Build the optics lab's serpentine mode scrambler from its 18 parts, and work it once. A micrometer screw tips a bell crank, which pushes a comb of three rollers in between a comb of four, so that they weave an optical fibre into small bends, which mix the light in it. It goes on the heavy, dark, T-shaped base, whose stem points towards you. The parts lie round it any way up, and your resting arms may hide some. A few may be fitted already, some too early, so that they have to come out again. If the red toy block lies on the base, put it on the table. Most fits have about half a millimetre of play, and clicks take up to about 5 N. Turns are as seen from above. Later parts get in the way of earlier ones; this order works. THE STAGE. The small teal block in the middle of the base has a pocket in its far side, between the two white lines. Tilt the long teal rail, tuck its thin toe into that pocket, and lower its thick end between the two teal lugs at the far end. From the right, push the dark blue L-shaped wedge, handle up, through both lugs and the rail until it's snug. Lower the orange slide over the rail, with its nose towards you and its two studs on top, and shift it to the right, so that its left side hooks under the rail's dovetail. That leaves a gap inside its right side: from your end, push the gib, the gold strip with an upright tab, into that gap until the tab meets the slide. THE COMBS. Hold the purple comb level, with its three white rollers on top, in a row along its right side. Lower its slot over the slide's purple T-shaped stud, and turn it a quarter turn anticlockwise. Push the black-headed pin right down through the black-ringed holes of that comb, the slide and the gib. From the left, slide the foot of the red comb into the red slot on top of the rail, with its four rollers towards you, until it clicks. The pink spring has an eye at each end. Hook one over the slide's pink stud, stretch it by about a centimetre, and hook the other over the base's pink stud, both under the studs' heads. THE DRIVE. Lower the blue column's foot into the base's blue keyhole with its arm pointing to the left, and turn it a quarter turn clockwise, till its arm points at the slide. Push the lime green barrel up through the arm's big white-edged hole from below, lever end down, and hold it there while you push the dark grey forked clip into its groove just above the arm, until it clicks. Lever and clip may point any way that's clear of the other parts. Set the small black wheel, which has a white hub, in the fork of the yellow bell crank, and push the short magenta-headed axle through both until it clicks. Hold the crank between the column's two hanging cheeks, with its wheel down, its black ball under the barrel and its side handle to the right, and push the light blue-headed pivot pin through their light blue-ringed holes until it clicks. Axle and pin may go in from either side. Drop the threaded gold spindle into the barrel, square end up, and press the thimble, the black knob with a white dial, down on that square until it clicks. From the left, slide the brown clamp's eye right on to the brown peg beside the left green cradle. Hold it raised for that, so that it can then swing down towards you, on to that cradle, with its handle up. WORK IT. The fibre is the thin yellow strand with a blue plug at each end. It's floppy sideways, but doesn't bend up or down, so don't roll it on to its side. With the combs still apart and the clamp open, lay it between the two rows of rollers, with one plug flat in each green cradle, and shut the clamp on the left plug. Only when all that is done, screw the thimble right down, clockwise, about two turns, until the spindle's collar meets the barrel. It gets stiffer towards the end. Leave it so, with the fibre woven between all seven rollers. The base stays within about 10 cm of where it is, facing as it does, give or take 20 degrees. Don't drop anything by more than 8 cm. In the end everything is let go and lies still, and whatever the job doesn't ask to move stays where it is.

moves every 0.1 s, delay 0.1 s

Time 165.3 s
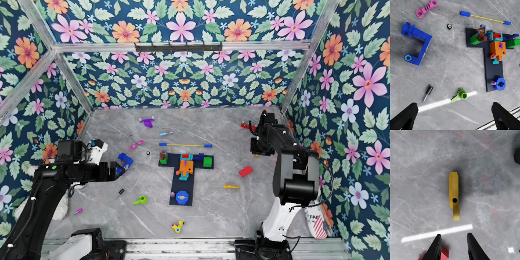C551 R570704381504596526598501482032 L420675345539581544592464486091

L500498502
L500498502
hold
hold
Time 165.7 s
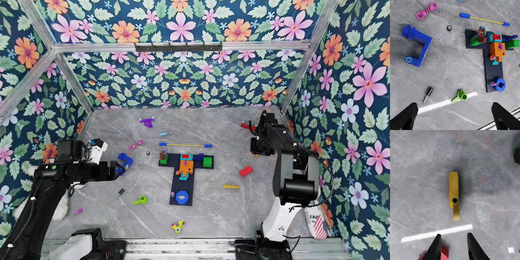C551 R570704381504596526598501482032 L419674345539581545592464485091

hold
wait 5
R503508503500501500500
R505513505
R507516506501502500500
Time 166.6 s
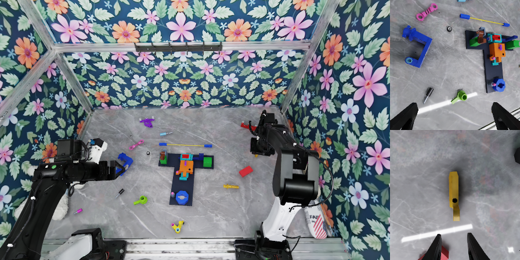C551 R570705382503597525598501482032 L419674345538581545592464485091

R507515506
R505512506
R504513503
R504512499
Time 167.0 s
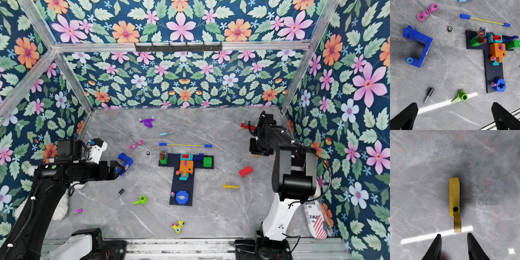C551 R571708384504596527598501482032 L419674345538581545592465486091

R504513498
R504514497
R504516498
R504516497
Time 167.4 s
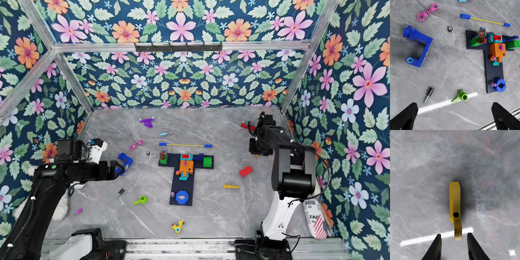C551 R571710385504596528598502482032 L419674345538581545592465486091

R504513496
R504509496
R504507495
R504507495
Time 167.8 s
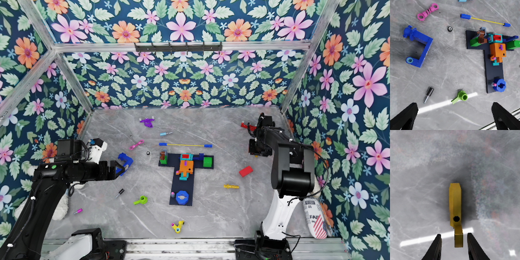C551 R571712386504596528598502482032 L419674345538581545592465486091

R504507495
R504507494
R504506495
R503503497
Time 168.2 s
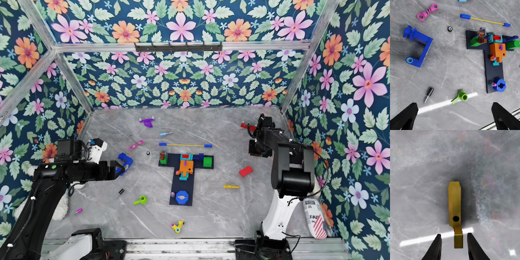C551 R571713384504596527598501481032 L419674345538581545592465486091

R502501499
hold
hold
hold
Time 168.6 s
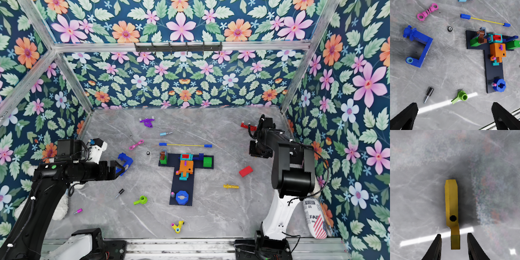C551 R571714384504596527598501481032 L419674345538581545592465486091

hold
R500499500499501500468
R500499500500501500468
R500499500500500499488
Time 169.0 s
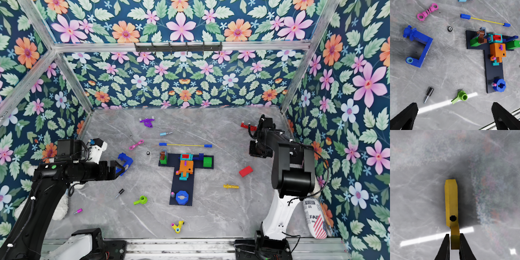C551 R572713384505596527598500480009 L419674345538581545592465486091

R498500500499500500492
R498500500499499500492
R498500500499499500492
hold
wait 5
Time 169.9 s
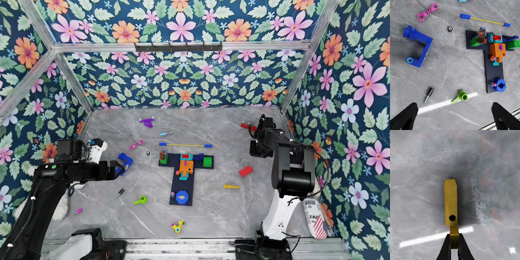C551 R572713384505596527598500480009 L419674345538581545592465486091

hold
hold
R499488500
R497477500
R485461493501499500492
